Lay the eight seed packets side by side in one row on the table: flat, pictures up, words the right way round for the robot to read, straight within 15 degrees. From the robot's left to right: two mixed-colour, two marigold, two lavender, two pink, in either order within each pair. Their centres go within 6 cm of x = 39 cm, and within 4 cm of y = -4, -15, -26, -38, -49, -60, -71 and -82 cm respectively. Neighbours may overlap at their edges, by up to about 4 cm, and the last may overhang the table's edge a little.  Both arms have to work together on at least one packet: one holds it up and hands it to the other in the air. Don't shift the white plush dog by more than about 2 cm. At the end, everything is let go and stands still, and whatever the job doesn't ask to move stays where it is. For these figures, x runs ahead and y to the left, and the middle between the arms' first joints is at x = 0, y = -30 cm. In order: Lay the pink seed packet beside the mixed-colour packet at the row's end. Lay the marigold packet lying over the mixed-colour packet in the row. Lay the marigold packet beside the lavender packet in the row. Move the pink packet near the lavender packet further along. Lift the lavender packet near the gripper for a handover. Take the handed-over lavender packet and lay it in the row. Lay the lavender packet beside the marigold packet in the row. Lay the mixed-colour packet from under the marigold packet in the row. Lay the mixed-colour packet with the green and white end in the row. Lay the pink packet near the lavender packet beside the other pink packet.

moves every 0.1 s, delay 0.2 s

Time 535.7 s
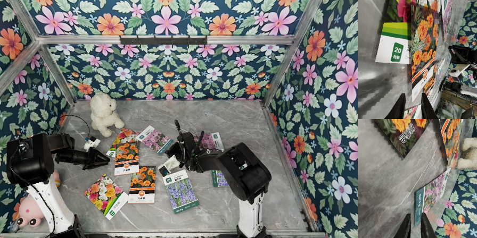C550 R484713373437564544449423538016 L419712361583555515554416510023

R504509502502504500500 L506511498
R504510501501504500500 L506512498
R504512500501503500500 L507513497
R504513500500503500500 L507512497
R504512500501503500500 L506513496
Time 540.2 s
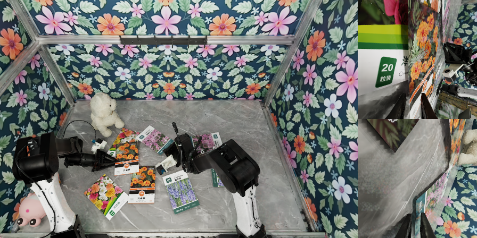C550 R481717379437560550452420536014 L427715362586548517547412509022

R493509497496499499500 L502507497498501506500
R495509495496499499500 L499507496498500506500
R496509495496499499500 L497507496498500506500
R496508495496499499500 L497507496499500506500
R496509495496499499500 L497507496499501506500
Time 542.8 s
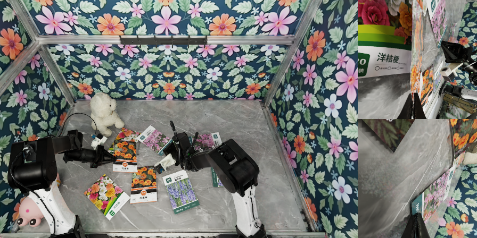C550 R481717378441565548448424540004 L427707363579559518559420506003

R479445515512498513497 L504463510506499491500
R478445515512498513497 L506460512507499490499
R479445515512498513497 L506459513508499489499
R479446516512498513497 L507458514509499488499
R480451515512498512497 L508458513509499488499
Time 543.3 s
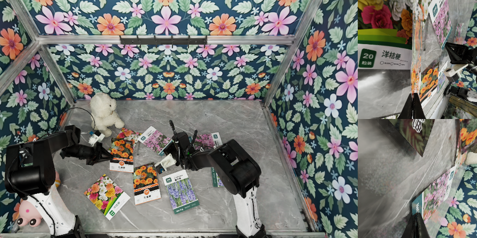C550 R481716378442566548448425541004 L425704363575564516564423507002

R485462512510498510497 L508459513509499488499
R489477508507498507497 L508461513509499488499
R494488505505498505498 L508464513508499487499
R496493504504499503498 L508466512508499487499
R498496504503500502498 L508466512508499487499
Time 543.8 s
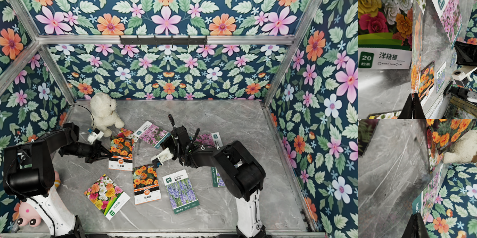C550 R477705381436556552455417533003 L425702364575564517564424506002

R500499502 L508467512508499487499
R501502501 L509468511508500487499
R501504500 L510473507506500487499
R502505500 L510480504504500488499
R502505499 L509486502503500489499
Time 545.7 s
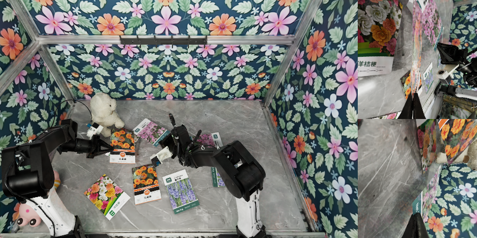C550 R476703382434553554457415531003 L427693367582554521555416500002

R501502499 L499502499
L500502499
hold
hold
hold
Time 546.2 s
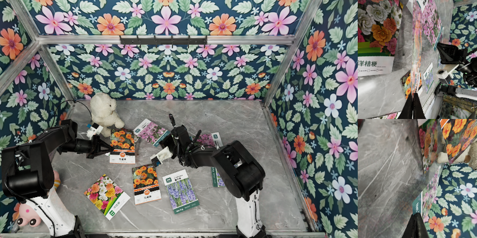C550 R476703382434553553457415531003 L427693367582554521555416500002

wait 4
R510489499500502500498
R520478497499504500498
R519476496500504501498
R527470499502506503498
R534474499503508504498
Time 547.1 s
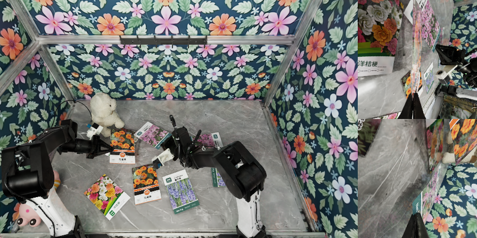C550 R481703380437556553455418534003 L427694367581554521555417500002

R543483496501510503498
R532483499501508503498
R530479501503508504498
R531478500503509505498
R541481496503510504498
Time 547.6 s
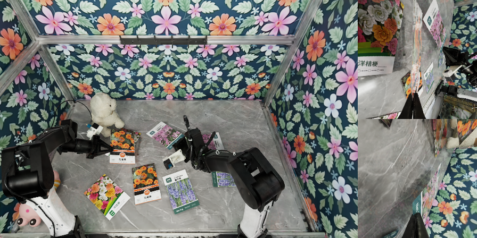C550 R495701378443558558458418540003 L427694367581554521555417500002

R531480500503509504498
R530478501504508505498 L513501504499502500499
R532480501504509505498 L527503508498503499499
R540483497503510504498 L539504511497505499499
R530482499503508504498 L531504511497503499499
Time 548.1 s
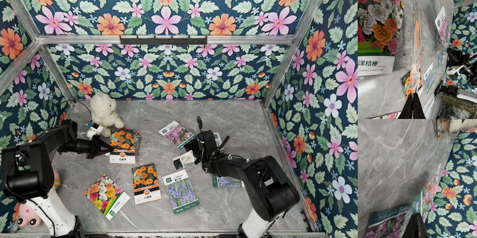C550 R508700376449558563463419545003 L430694367582554520555417501002

R528481499503507504498 L529506513496502499499
R531484497502507504498 L530507516496502499499
R539487493501508504498 L536509519496503499499
R529488495501506504498 L530508518497503500499
R526488494502505504498 L529508518497502500499
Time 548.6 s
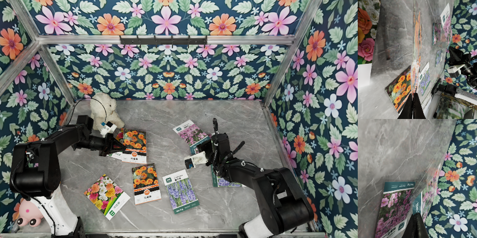C550 R525698375458557570470418548003 L444694369583554512554416501002

R528490493502505504498 L529508519497501500499
R537491491501506504498 L534510521497502500499
R528489494502504503498 L528509517498502500499
R525488495502503503498 L524511516498502500499
R527491493502504503498 L521514516
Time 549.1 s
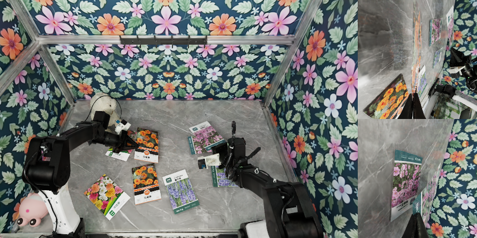C550 R541697373466556575478417552003 L458696373584554505554416501002

R535493491501505503498 L523518517498501500499
R527492493501504502498 L519516514
R524492493502503502498 L516518512
R527493493502503502498 L512520513500501500499
R535494491502505503498 L511525513
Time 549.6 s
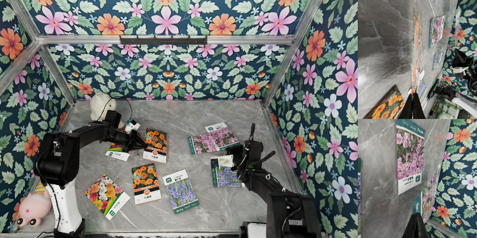C550 R553697371473557578484418555003 L464700375584554502554416503002

R526493494502503502498 L509522511
R523492493502502502498 L507524509
R525493493502502502498 L505526508
R534493492502504503498 L504533507
R525493495503503502498 L503531504
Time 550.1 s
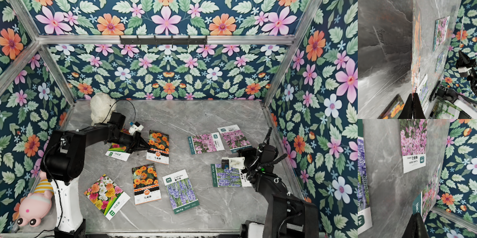C550 R568698369480557580491418557003 L466706377584554502554416503002

R523493495503502502498 L502524501
R526494496502502502498 L501520500
R535495495502504502498 L501520499498500502499
R526494498502503502498 L500520499498500503499
R525491501504502501498 L500520499497500503499
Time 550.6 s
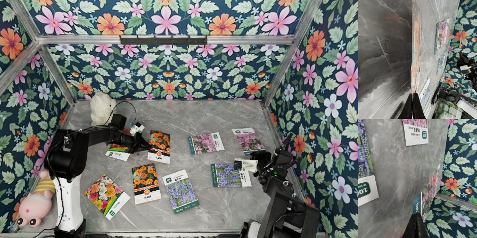C550 R583700365489558581500419558003 L467709379585552503552415501002

R529490501504502501498 L500519498497500503499
R536491500504504501498 L499517498497500504499
R538496501504504500498 L498516498498500505499
R533502501504503500498 L497514498498499506499
R521500504505501500498 L497513499499499506499
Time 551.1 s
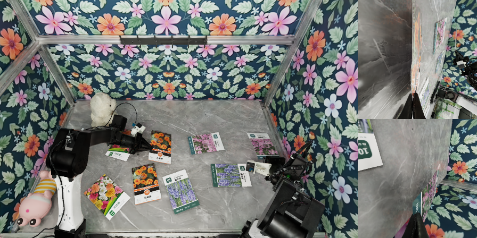C550 R597702362496559581507420559003 L468710379587548502548412501002

R514502506506499499498 L496513499499499506499
R509502509507498497498 L496512499499499506499
R508506508507498498498 L496512499499499506499
R505508506506498498498 L496512499499499506499
R503505505506498498498 L496512499499499506499
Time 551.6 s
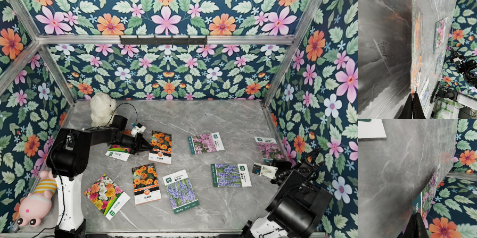C550 R603710362498560580511420560003 L468710379588548502548412501002

R502502506506498498498 L496512499499499506499
R501500505506498498498 L496512499499499506499
R501500505505498498498 L496511499499499506499
R500500504504498499498 L496512499499499506499
R500501504504498499498 L496511499499499506499
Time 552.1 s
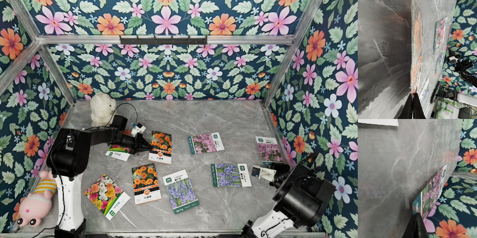C550 R604715362499559581510419558003 L468710379588548502548412501002

R499502503504498500498 L496511499499499506499
R499500503503498500498 L496511499499499506499
R498499501 L496511499499499506499
R497499500 L496511499499499506499
R497499500 L496511499499499506499
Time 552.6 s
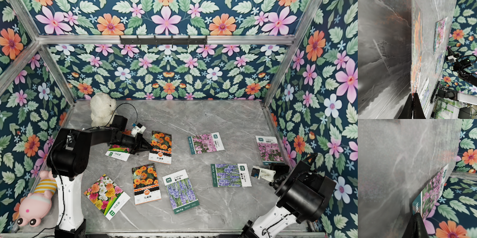C550 R605716363500557582508418556003 L468710379588548502548412501002

R497499500 L496512499499499506499
R497499500 L496511499499499506499
R497499500 L495511499499499506499
R497499500 L495511499499499506499
R498499500 L495511499499499506499
L495511499499499506499
L495512499499499506499
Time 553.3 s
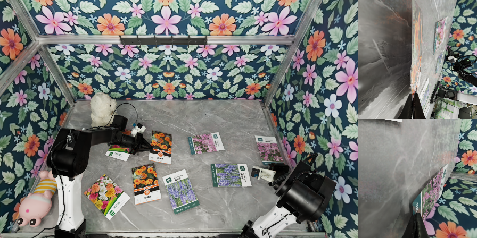C550 R604716363498556583508418556003 L468710379588548502548412500002

L495511499499499506499
L495511499499499506499
R501500500500500500526 L495511499499499506527
R501500500500501500526 L495512499499499506527
R501500500500500500519 L498504498499500502518
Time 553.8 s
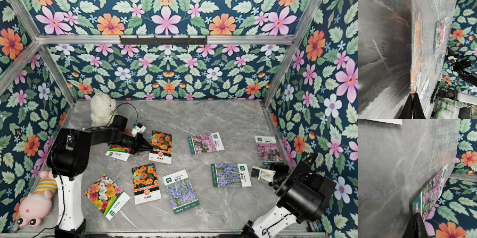C550 R604715363498556583508417556018 L467714379585553502553415502018

R500500500 L500493500
L500493500
L500493500
R500493491500502502500 L492486500502501498500
R500486483500503504500 L485480500504502498500
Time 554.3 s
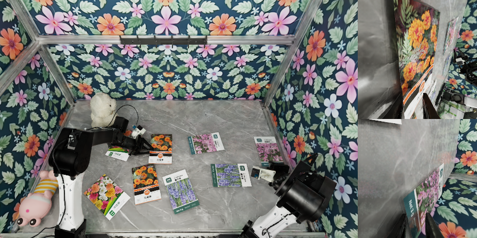C550 R604715363498556583508417556027 L467715378584554501554416502027

R499475477500505507500 L479469499505502498500
R497466478500504508500 L476460498506502498500
R489471485500505513500 L478454496511501497500
R482482490499507518500 L485448496517502495500
R477493498498510523500 L495448492523502492500
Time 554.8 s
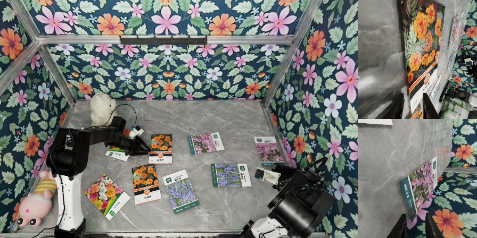C550 R605706356501554584516417554027 L461715376580560500560420499027

R475499501497512526500 L503449491528502491500
R474500504497513527500 L507453492532502491500
R478500505497516526500 L511454496536502492500
R481498505498518525500 L514454500538502493500
R482498506498518524500 L516453500538502493500
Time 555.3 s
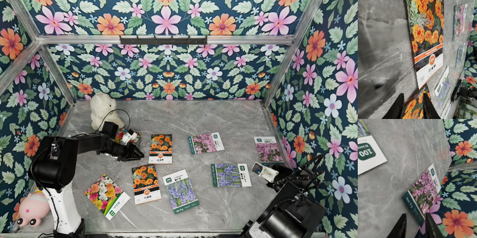C550 R595705356493557582548430552027 L457712365575565513567428482027

R485496507498519524500 L515452501538502494500
R486494509499519523500 L514452501538503496500
R486493510499520522500 L515452501537503497500
R486493509499520522500 L515453499537504499500
R487492510500520522500 L515454498536504500500
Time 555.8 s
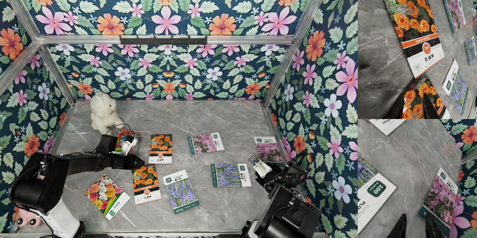C550 R586706357490559580574450546027 L458711358569566531573442463027

R488492510500520522500 L515455496535504501500
R487492510500520522500 L515456496534504502500
R487491510500520522500 L515457495534504503500
R487490511500521521500 L514459495532504505500
R487490511501521521500 L514460494531504505500
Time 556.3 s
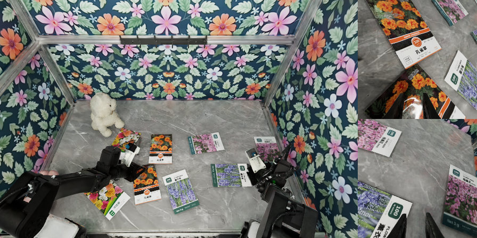C550 R577707359488561578592478532027 L460709351558566548579469447027

R487491512501521521500 L514461494529503506500
R488491512501521522500 L513463493528503507500
R488490513501521522500 L513465492526502507500
R488490513501521522500 L512468491524502508500
R487490513501521521500 L511471490522501509500
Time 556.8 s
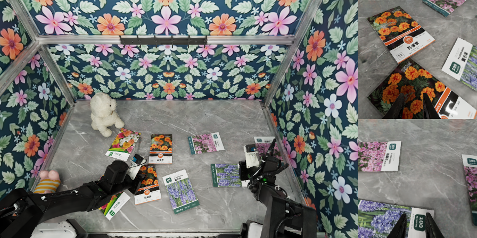C550 R568707362486563577599510510027 L463706343544563564579507439027

R487490514501522521500 L511474489520501510500
R487491515501522521500 L509478487518500511500
R488490516501522522500 L508481486516499511500
R489489517501522522500 L508483486514499511500
R488486518502522522500 L509485487512498512500
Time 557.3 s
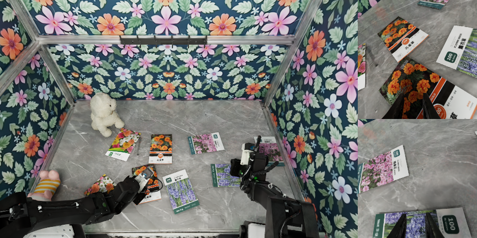C550 R560709362484565575594534490027 L465705336531558575572538441027

R487484521503522521500 L512484487510498512500
R486482522504522521500 L515482487508497511500
R486482523504522521500 L514484486506497510500
R486482523504522521500 L511488484504496511500
R486482523503522521500 L509492483502495512500
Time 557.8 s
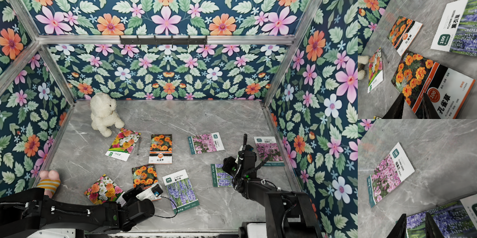C550 R552710364483567573577555468027 L466705328513553583553567449027

R485483523503523522500 L508494481500495512500
R485483522503523522500 L506496480498494513500
R484484521503523522500 L503498479496494513500
R491483519505518515500 L500497485495494507500
R492483520505517514500 L497498486494493506500
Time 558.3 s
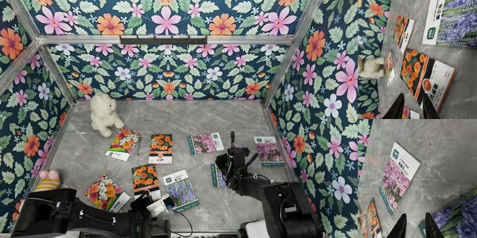C550 R544711367482567572550569448027 L471705321498549587531583454027

R493482520505516513500 L496498487493492506500
R491483520505514512500 L501499485493493506500
R494483518506511509500 L500499488493493502500
R495484516506510507500 L497499488492493501500
R495484516506510507500 L497500488491493501500
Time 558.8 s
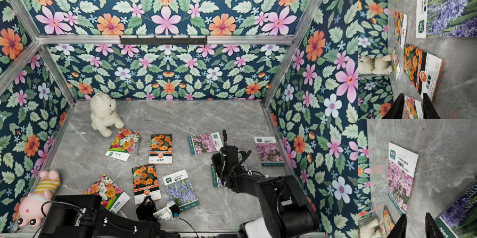C550 R540711369482567572530573439027 L471706317488546588517588456027

R493484517506510507500 L500501486490493502500
R493484517506510508500 L500502485490492502500
R493484517505510508500 L498503485489491502500
R495484516506508505500 L496503487489491500500
R497483515507506502500 L494502490490491497500
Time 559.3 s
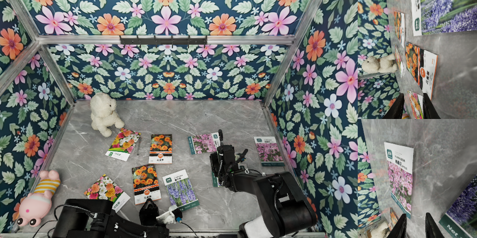C550 R537711369481567572516574435027 L472706314482545588507589456027

R500485513507505500500 L494501492490492496500
R501485513507504499500 L495502492490492495500
R501485513507503499500 L496502492490492494500
R501485513507503499500 L497502492490492494500
R500486512506502499500 L498501493491493494500
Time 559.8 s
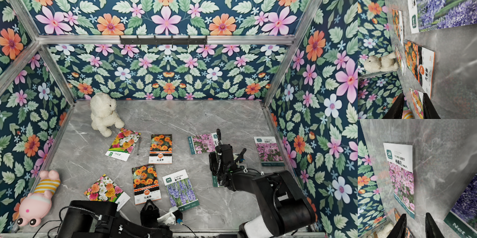C550 R537710370482567572513575434027 L472706314480545587505589455027

R500490508505501499500 L498501494493494494500
R500495504 L498500495494495496500
L498501497496497498500
L499502498498498499500
R500502498
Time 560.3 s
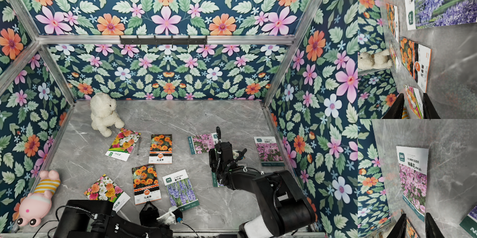C550 R537706374484562577512578439027 L472706312478552583512585450027

R500502498
R500502498
R500502498
R500502498
R500502498
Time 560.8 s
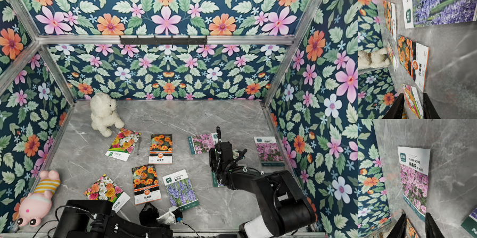C550 R537706374484562577512579439027 L471706311478553582514585449027

R500502498
R500502498
R497512501499500500488 L498513505500501500488
R493522504499501500488 L497526510500502500488
R493528505499501500492 L496533511500502501493
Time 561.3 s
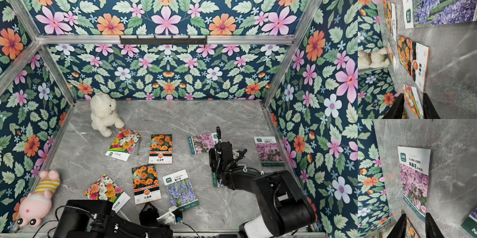C550 R537707374484562577512579439023 L471707311478553582514585449023

R495526506 L498534510
R499517508503503502500 L502527510
R499512509504503502500 L501520512502503500500
R499510509502502502500 L499513516502502500500
R500510508 L498509518502502501500
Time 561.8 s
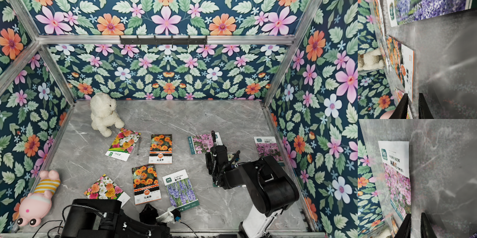C550 R534716376483562577513579440015 L470716315478554581514584448016

R501510505497502500500 L498508513
R502510505496502499500 L498508511
R502510504496502499500 L498508509
R502510505496502499500 L497508510
R503511503495502499500 L498508508
